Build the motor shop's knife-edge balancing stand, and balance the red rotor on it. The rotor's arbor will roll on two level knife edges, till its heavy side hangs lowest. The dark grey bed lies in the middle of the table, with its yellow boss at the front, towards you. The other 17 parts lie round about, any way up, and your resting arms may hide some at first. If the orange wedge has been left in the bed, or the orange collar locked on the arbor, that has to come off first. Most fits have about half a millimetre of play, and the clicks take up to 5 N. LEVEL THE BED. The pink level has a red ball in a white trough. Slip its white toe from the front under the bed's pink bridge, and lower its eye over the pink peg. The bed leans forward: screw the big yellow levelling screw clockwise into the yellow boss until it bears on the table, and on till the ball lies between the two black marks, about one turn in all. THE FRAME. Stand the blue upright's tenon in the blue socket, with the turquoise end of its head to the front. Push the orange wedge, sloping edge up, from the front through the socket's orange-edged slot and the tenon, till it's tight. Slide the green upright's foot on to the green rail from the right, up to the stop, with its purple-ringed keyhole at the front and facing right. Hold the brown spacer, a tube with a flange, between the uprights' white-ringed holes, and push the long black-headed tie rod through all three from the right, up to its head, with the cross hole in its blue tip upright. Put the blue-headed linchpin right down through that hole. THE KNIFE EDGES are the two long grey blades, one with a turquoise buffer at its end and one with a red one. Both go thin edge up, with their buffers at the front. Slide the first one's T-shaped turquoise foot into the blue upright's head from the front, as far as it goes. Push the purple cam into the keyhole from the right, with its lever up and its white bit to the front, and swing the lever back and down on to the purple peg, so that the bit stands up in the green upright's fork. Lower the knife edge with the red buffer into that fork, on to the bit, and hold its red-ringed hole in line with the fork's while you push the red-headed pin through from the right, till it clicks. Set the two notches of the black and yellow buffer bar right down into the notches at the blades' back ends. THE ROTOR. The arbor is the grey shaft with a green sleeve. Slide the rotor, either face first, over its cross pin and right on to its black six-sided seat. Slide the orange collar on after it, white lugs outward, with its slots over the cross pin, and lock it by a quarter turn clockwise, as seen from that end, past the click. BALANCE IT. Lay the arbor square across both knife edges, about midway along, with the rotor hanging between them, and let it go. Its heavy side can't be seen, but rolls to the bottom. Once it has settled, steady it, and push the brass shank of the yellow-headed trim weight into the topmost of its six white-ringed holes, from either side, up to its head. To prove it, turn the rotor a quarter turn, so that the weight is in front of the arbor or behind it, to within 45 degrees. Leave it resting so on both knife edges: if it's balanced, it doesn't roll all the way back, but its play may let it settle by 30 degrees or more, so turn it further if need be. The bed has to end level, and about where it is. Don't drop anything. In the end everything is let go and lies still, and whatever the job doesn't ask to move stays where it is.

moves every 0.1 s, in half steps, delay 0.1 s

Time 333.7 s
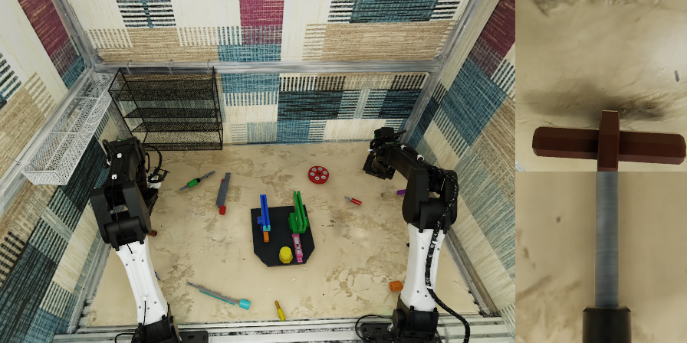C549 R612709428522588542588500453019 L403699378488596476596505472046

L502530504502502494500
L502534501
L500538497502500497500
L500540493
L499540492
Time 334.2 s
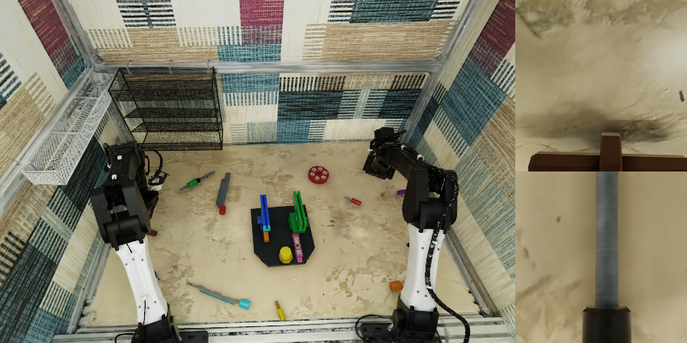C549 R612709428522588542588500453019 L403703379490597476596503471046

L499536492501500498500
L499532492
L500526490
L501522491501500498500
L500516493
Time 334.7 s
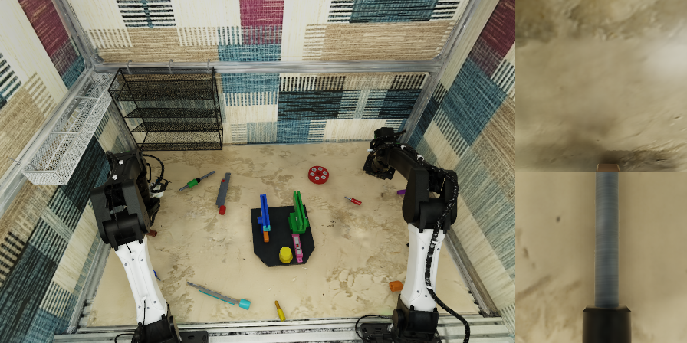C549 R612709428522588542588500453019 L403710377490596475596502470046

L500510493501500498500
L503510490
L503508490
L503508490
L503506490
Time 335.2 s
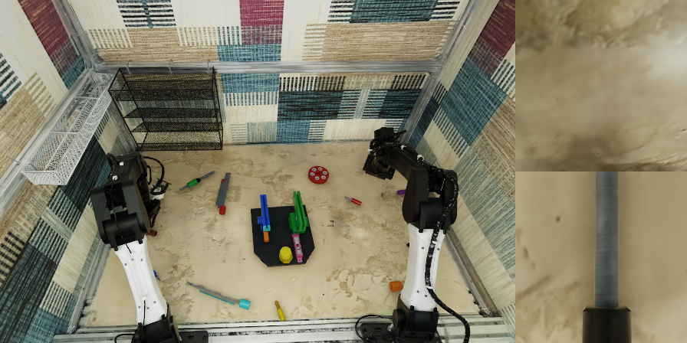C549 R612709428522588542588500453019 L403712377490596475595502470046

L503504490
L503502492
L503500492
L503500492
L502498494
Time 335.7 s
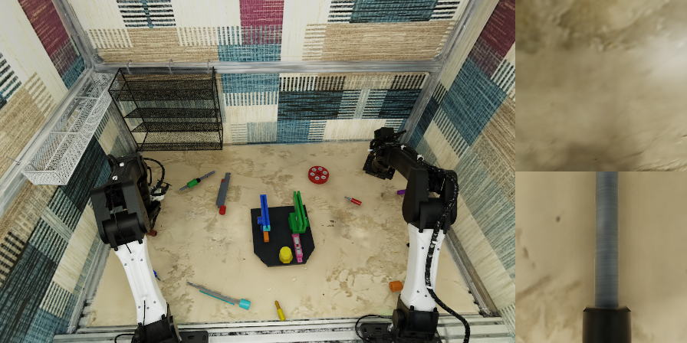C549 R612709428522588542588500453019 L403713376491596475595502470046

L501492498
L502490501
L502490501
L500490503
L500494503
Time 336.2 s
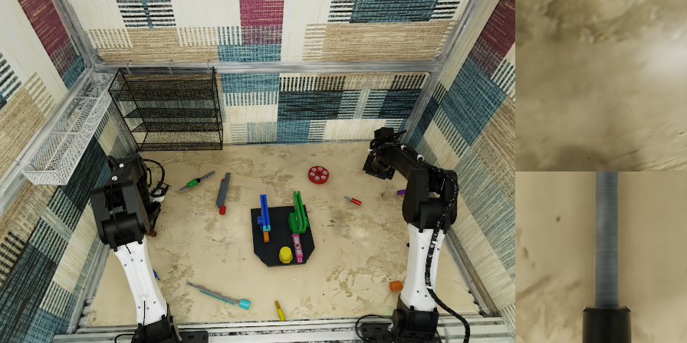C549 R612709428522588542588500453019 L403713375491596475596501471046

hold
hold
hold
L500500500498500499460
L500500500498500499460
L500500500498500499474
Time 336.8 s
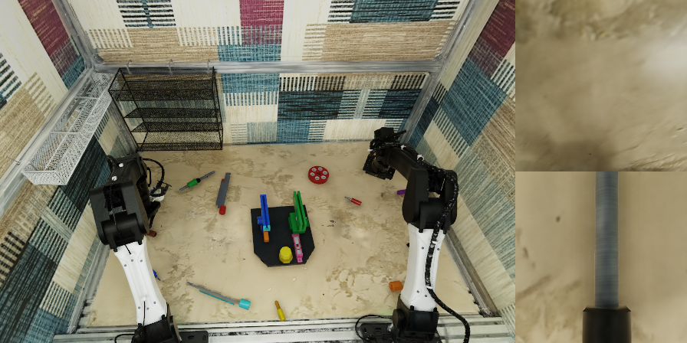C549 R612709428522588542588500453019 L403713375491596475596501471019

L500500500499500502489
L500500500499500502489
L500500500499500502489
hold
hold
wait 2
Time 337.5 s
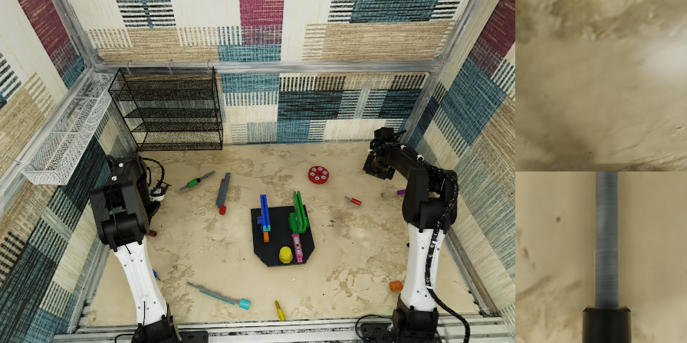C549 R612709428522588542588500453019 L403712375491597475596501471012

hold
R498494499498494499490 L500494500
R495488496496488499490 L500488500
R491474489488472496490 L502474504500498503490
R484458481481458496490 L505462506502496504490
R478440472477446498490 L523446526510492517490
R476428465474438498490 L542436545517488527490
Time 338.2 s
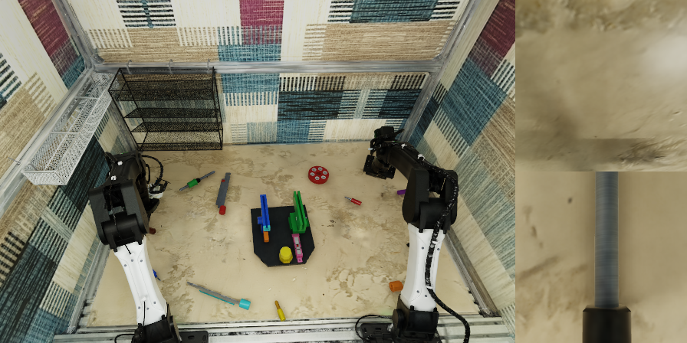C549 R611708426519590539593496464019 L403709377491597476596502472012

R473426451471432499490 L571422566530484537490
R472422440470430501490 L586410579543478543490
R469418431473428503490 L592400581554472541490
R466412424474426506490 L591398583564468538490
R465402418477426508490 L592402581574464531490
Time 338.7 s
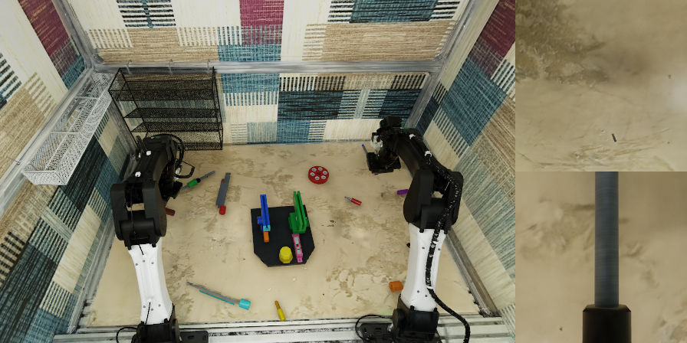C549 R607699420508596528600491503019 L421696389472596492594526479012

R462386416480426510490 L593406579578462525490
R461380418486426512490 L599416571582462517490
R459376416491426513490 L603424562582464510490
R461384428501428513490 L605432546580468501490
R463392439507430515490 L607438533580470496490
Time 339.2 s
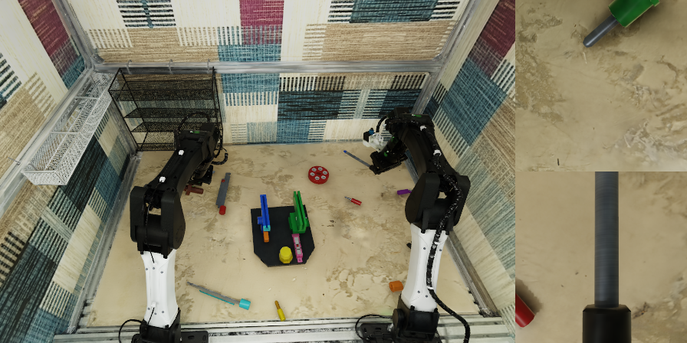C549 R602687411495598517590497544019 L445682399460589524592540505012

R464424447508430516490 L606438520578470487490
R464450454508430516490 L608434518579472483490
R463482449507430517490 L606432510579472476490
R459504444503430520490 L603430505577474472490
R459512444506432522490 L600430495575474465490
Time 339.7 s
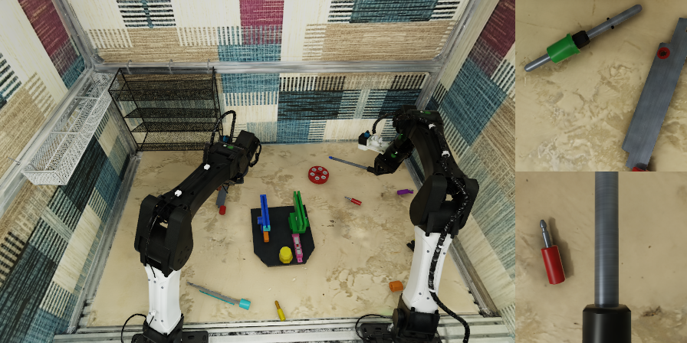C549 R598683405483598514565501576019 L469675397462577551592527527012

R459510451511432523490 L599428490572476461490
R457506450515432523490 L594426482570478454490
R456502448518434526490 L591426477567478452490
R455502443521434530490 L584426469565478448490
R456502441521436530490 L580428464563480444490
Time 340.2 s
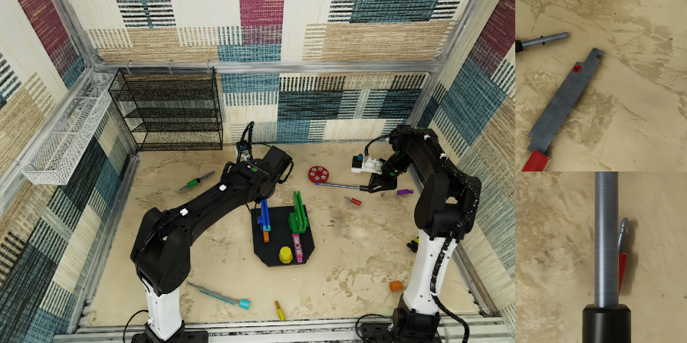C549 R593695395470595505531505595019 L490666390473564572593497537012

R458504435518442530490 L573432457559482442490
R458506432515448531490 L571430453554482438490
R459500434511460530490 L565428451552482434490
R463494439508470526490 L561428446549484432490
R469484458506482522490 L552434441545484431490
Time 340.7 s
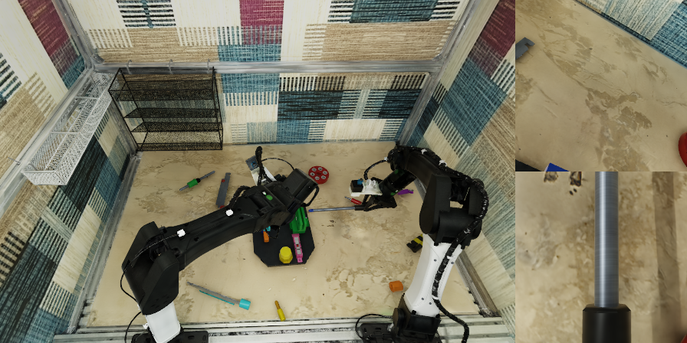C549 R588704384459591497499503600019 L507659377488550586584459536012

R471476472504490518490 L549436439541486429490
R471470482504496515490 L543438437538486426490
R468470479499498514490 L537440435535488424490
R466468475498498513490 L529442432531488423490
R466466475495498514490 L525442432529490422490
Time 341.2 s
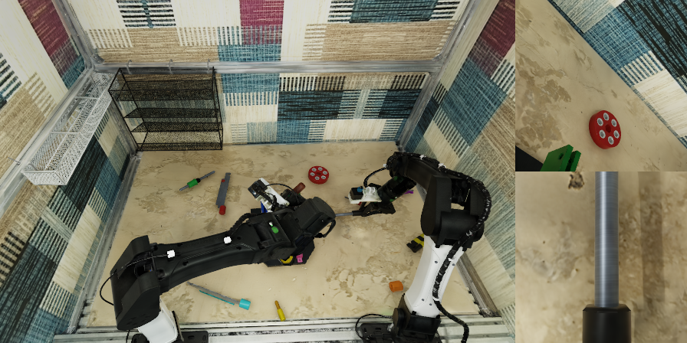C549 R586707382456590498494499600019 L518652362502536593563427527012

R467466474496498512490 L520444431525490422490
R467466474495498514490 L516448430523492420490
R470466473495498511490 L515450432518494420490
R474466474495498511490 L515452432514496419490
R474466474495500511490 L523476448511498427490
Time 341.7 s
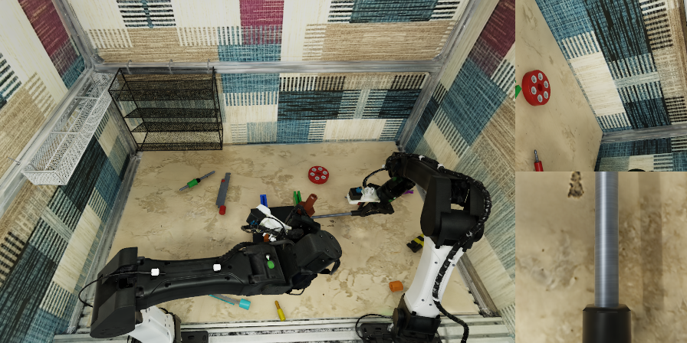C549 R585707382455589499493498600019 L524646346516523596530406518012

R474466474495500511490 L529504459508498434490
R478468476493500510490 L533558482507496453490
R484478478491500509490 L537596492506494465490
R490490483491500506490 L533632499505494476490
R497498490495500504490 L523644499504496481490
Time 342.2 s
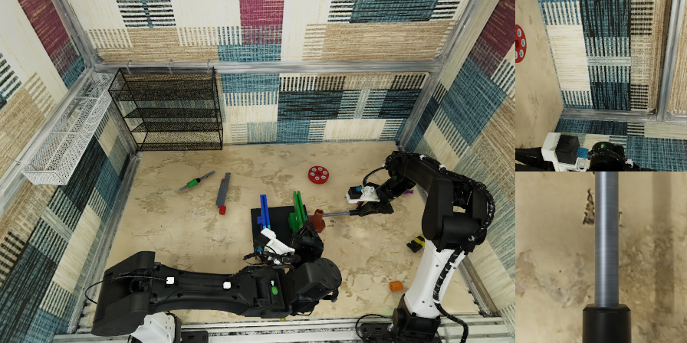C549 R582703379452588497492499600019 L530656340522517596508401515012

L502636497504496481490
L490624497504496481490
R502500504 L478604496503496485490
R502502504 L471590496504496488490
R502502504 L471562496504496488490
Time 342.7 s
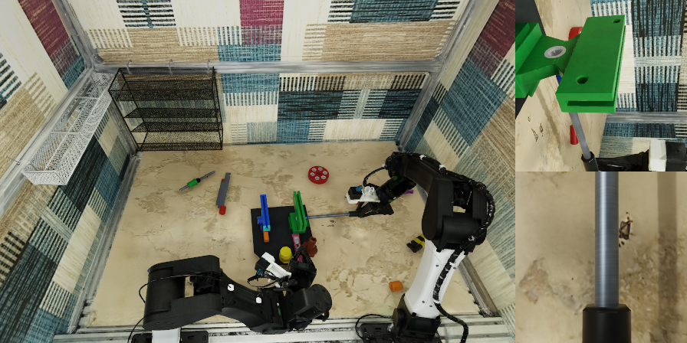C549 R582703378451587496493501600019 L528687339521518596513402516012

R502502504 L475546497503496490490
R502502504 L481524499503496490490
R502500504 L486512499504496491490
R502500504 L488506499504496491490
R502502504 L488506499503496492490
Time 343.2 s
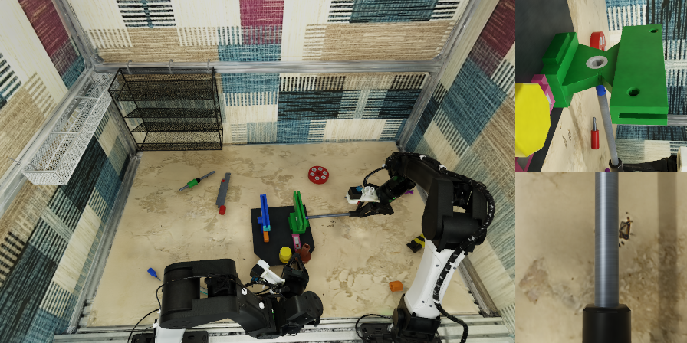C549 R582702378451587496493501600019 L526694339521518596512402516012

R503502502 L488506499504496495490
L488506499504496495490
L488506499504496495490
L488504499
L494498498
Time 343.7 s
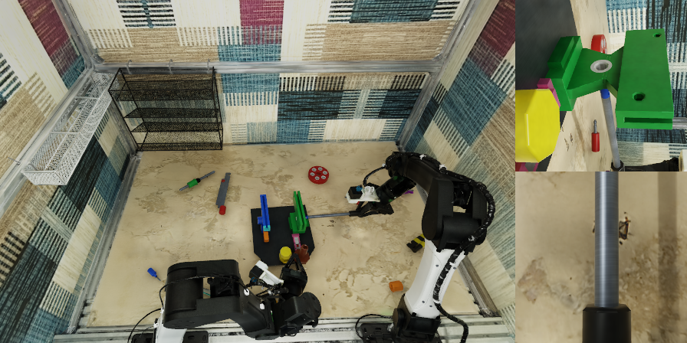C549 R582702378451587496493500600019 L525696339520518596512402516012

L498494499
L503496500
hold
hold
hold
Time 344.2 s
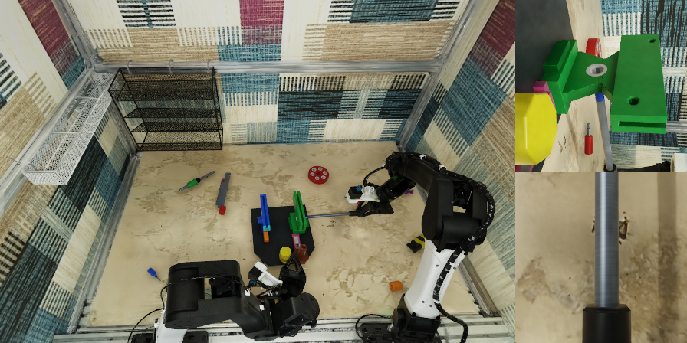C549 R582702378451587496492500600019 L524695339519516597509401515012

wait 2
R497502498499502502490
R492502497
R488502496
R485502494
R486502492
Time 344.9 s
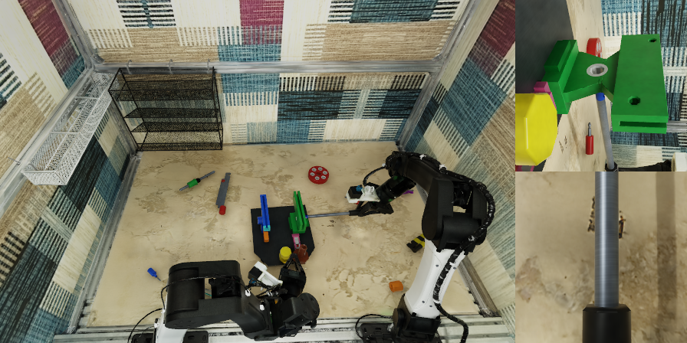C549 R582702379451587497492499600019 L524695339519516597509401514012

R485500489
R488502489
R489500487
R489500487
R489500487
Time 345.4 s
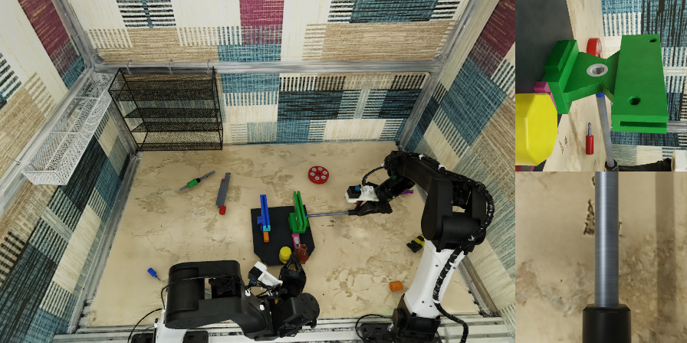C549 R581703379451587497493499600019 L524695339519516597509401515012

R491498491
R495494496
R496492499
R498494499
R498494499
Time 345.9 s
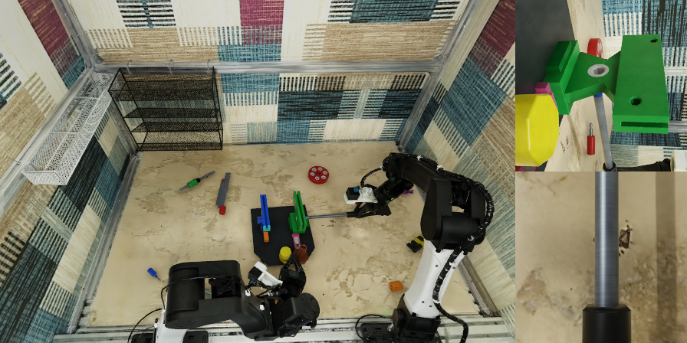C549 R580703378450587496493501600019 L524695339519516597510402515012

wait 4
R499500502
hold
R494500501
R489500502
R489500502
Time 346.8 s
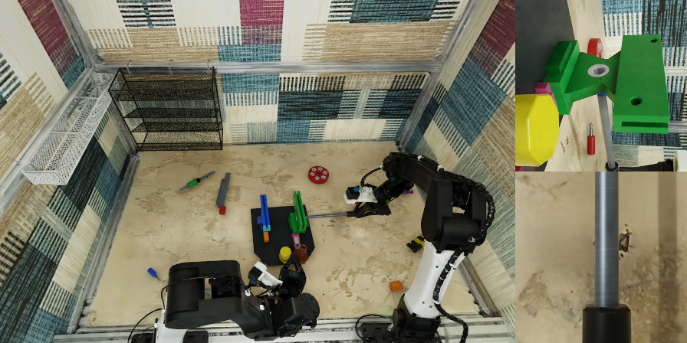C549 R579703378450587496493500600019 L524695339519516597510402515012

R490500500
R494500501
hold
hold
hold
